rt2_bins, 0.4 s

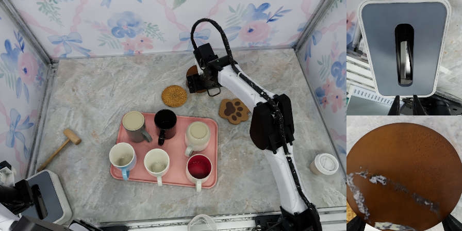R 544 -96 36, 38 6 -92, 18 -98 1, 92. L 104 473 130, 0 -1 -100, 46 -89 0, 13. Camera -1 58 834, 46 -3 -89, -7 -100 0

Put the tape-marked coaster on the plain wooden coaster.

0 128 128 126 128 128 128 31 128 128 128 128 128 128 221
